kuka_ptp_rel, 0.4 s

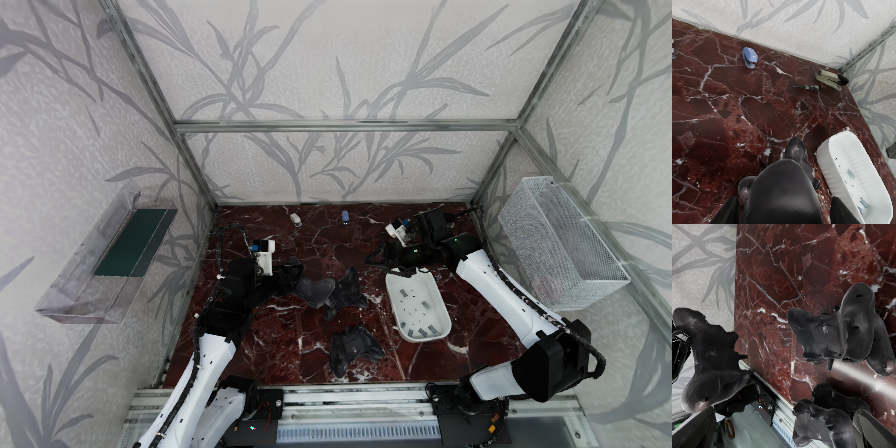R joints 22 87 78 -48 -41 31, 298 -62 244, 14 77 -62, 12 -64 -76, 83. L joints -11 52 41 -17 23 -26, 291 173 240, 71 -56 -43, -28 -79 55, 54. Camera -82 64 912, 62 -2 -79, -2 -100 0

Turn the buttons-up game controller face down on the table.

R: PTP_REL {A1 3.16, A2 3.67, A3 8.16, A4 -11.61, A5 -8.50, A6 6.92}
R: GRIP(81.5)
L: PTP_REL {A1 -1.71, A2 -10.07, A3 -8.72, A4 14.05, A5 5.04, A6 -0.83}
L: GRIP(12.5)
